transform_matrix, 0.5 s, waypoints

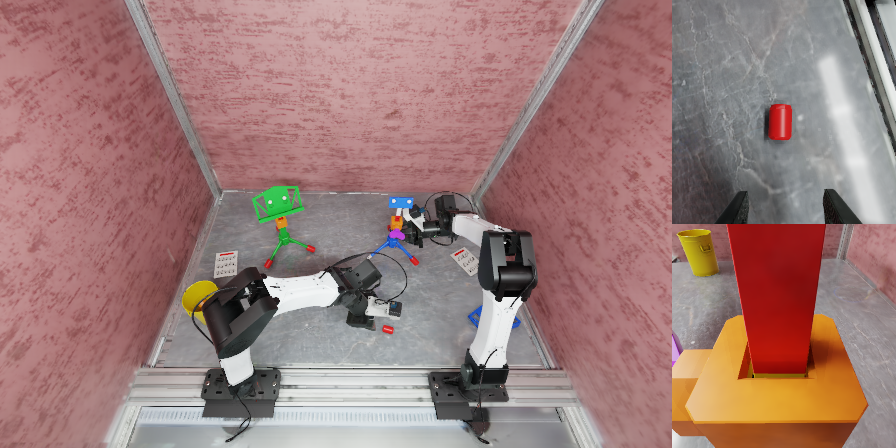R 433 -139 142, 9 95 -31, 100 -9 2, 20. L 162 -55 74, -12 -52 -84, -97 24 -1, 46. Camera -120 75 863, 63 -2 -78, 0 -100 3
right matrix: 0.011 0.996 0.094 0.433 0.308 -0.093 0.947 -0.139 0.951 0.019 -0.308 0.142; gripper: 0.020
left matrix: -0.208 -0.971 -0.117 0.162 -0.819 0.238 -0.522 -0.055 0.535 -0.012 -0.845 0.074; gripper: 0.046

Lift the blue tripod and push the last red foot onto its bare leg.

right matrix: 0.014 0.996 0.093 0.433 0.308 -0.093 0.947 -0.139 0.951 0.015 -0.308 0.141; gripper: 0.007
left matrix: -0.257 -0.956 -0.141 0.160 -0.836 0.293 -0.463 -0.087 0.484 -0.001 -0.875 0.051; gripper: 0.047
